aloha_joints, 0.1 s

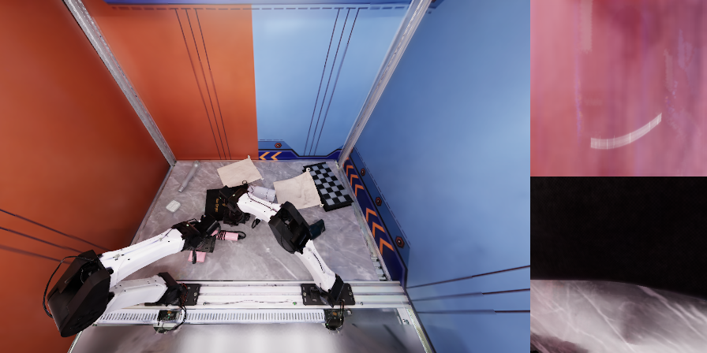R joints 50 134 109 -54 -16 51, 283 107 25, -8 32 -94, 0 -95 -32, 0. L joints -36 75 37 -49 -20 -32, 187 238 27, 23 24 -94, -2 -97 -25, 84. Camera -54 -64 793, 65 0 -76, 0 -100 -1
[-0.622, 1.314, 0.639, -0.848, -0.342, -0.565, 0.90, 0.877, 2.339, 1.908, -0.935, -0.283, 0.887, 0.00]

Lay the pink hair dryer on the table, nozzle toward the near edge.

[-0.604, 1.282, 0.745, -0.967, -0.347, -0.562, 0.91, 0.877, 2.339, 1.908, -0.935, -0.283, 0.887, 0.00]
